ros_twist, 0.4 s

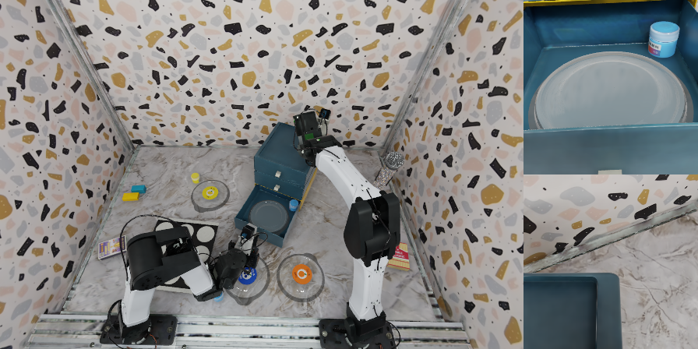R 531 -225 235, 74 -34 -58, -42 -91 1, 14. L 273 -11 46, 87 -41 -27, -43 -90 -1, 12. Camera -139 -43 866, 64 1 -77, 2 -100 0

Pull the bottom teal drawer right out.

right_twist: {linear: {x: -0.003, y: 0.002, z: 0.005}, angular: {x: 0.01, y: 0.02, z: 0.00}}
right_gripper: {position: 0.000}
left_twist: {linear: {x: -0.024, y: 0.012, z: -0.003}, angular: {x: 0.01, y: 0.01, z: -0.01}}
left_gripper: {position: 0.000}
